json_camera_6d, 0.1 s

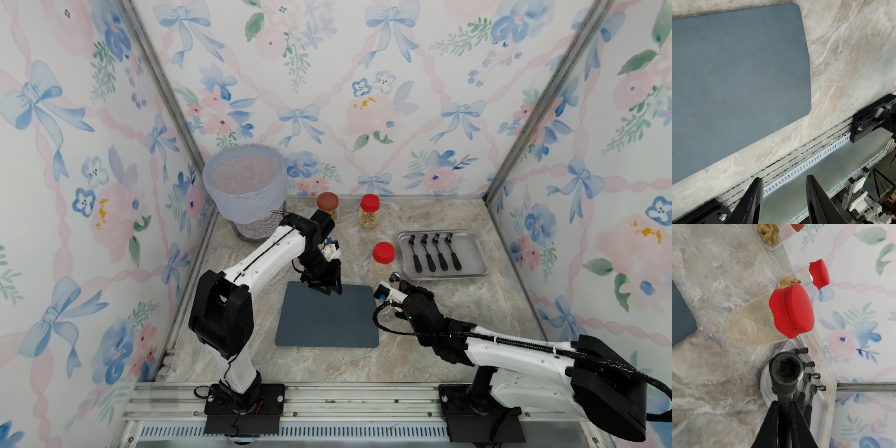R 198 177 837, -11 -46 88, 42 -82 -38, 10. L -7 183 798, 41 74 53, 87 -15 -47, 31. Camera 901, 1 -63 -78
{"right": {"position": [0.198, 0.177, 0.837], "rotation": [-0.900, -0.332, -0.281, 0.422, -0.825, -0.377], "gripper": 0.010}, "left": {"position": [-0.007, 0.183, 0.798], "rotation": [0.270, -0.656, 0.705, 0.869, -0.149, -0.471], "gripper": 0.031}}

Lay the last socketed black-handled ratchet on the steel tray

{"right": {"position": [0.268, 0.194, 0.856], "rotation": [-0.764, -0.598, -0.242, 0.641, -0.746, -0.180], "gripper": 0.000}, "left": {"position": [-0.037, 0.179, 0.806], "rotation": [0.279, -0.796, 0.536, 0.891, 0.007, -0.453], "gripper": 0.032}}
